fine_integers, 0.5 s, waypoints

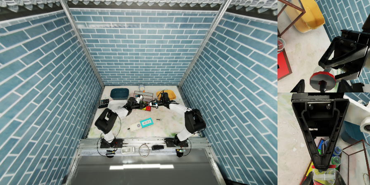R 333 -58 154, 13 91 -41, 86 10 50, 30. L 325 -28 156, 26 -93 -26, -42 -35 84, 51. Camera -107 61 891, 63 -1 -77, -1 -100 1
33262,-5841,15375,-12442,-19465,-13663,3043,32531,-2833,15622,18574,-2352,5558,5108

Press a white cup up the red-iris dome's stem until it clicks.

33283,-5848,15371,-12442,-19466,-13663,1934,31293,3747,16315,19841,-2598,5434,5212
